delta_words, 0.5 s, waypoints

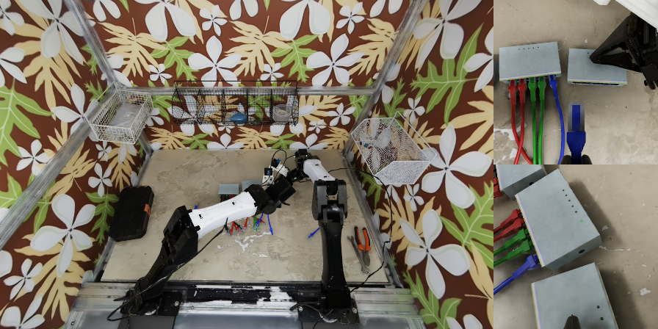R 121 840 592, -72 69 7, 34 26 90, 0. L 73 734 464, 8 74 67, 100 -4 -7, 6. Camera 886, -1 76 65, 100 2 0

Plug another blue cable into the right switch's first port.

R up 2 tipaway 0 L right 9 down 68 away 1 cw 1 tipleft 2 close 6
